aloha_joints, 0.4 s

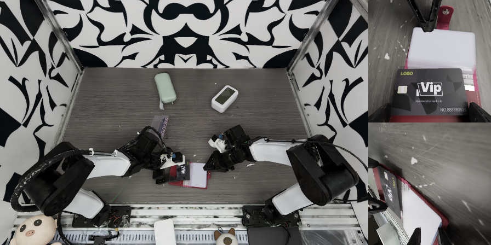R joints 26 91 32 -15 -42 25, 179 -87 21, -12 69 -71, 9 -71 -70, 18. L joints -36 88 25 11 35 39, 173 42 26, 1 -75 -66, -100 -2 1, 84. Camera -93 18 839, 51 -1 -86, 0 -100 1
[-0.634, 1.538, 0.439, 0.185, 0.613, 0.676, 0.93, 0.459, 1.589, 0.559, -0.258, -0.728, 0.435, 0.19]

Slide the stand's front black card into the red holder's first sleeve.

[-0.637, 1.547, 0.449, 0.179, 0.625, 0.686, 0.88, 0.472, 1.619, 0.558, -0.260, -0.706, 0.445, 0.20]
